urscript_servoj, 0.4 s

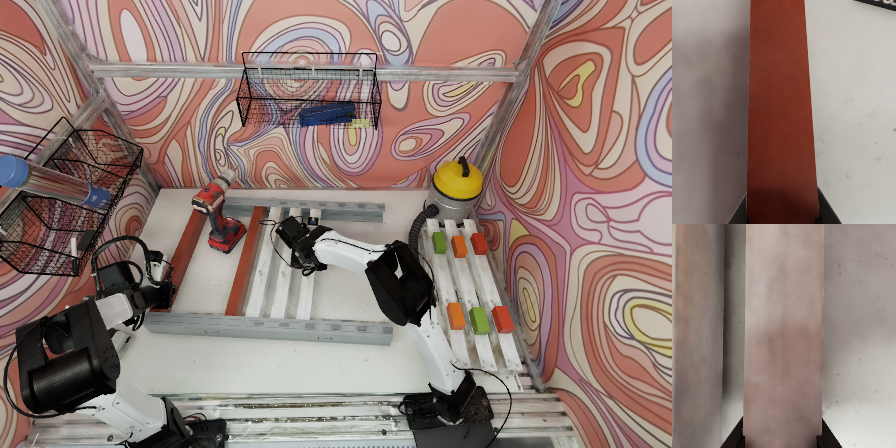R joints 40 129 99 -39 17 47, 424 -12 41, 45 0 -89, -16 -98 -8, 34. L joints 22 97 43 -1 19 25, 376 393 35, 63 -10 -77, -16 -99 0, 30. Camera -118 -16 872, 63 -8 -77, -12 -99 1
servoj([0.7061, 2.2517, 1.7359, -0.6838, 0.2957, 0.8178]) # right
rq_move(161) # right
servoj([0.3775, 1.6876, 0.7583, -0.0115, 0.3366, 0.4303]) # left
rq_move(173) # left

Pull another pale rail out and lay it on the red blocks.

servoj([0.7138, 2.3794, 1.9376, -0.9919, 0.4456, 0.7937]) # right
rq_move(255) # right
servoj([0.3991, 1.7064, 0.7474, -0.0352, 0.2418, 0.4234]) # left
rq_move(255) # left
